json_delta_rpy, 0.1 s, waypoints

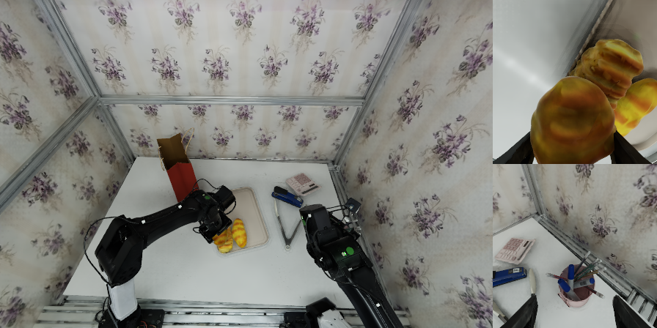R 227 -361 278, 62 -63 -46, -71 -71 0, 70. L 279 37 78, 5 -11 -99, 69 -71 11, 62. Camera -87 -67 873, 68 0 -73, 1 -100 1

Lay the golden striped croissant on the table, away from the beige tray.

{"right": {"position": {"x": 0.0, "y": -0.2, "z": 0.5}, "rotation": {"roll": 0.1, "pitch": 0.6, "yaw": 0.5}}, "left": {"position": {"x": -18.1, "y": 69.2, "z": 16.7}, "rotation": {"roll": -1.4, "pitch": -1.3, "yaw": -3.7}, "grip": 0.59}}
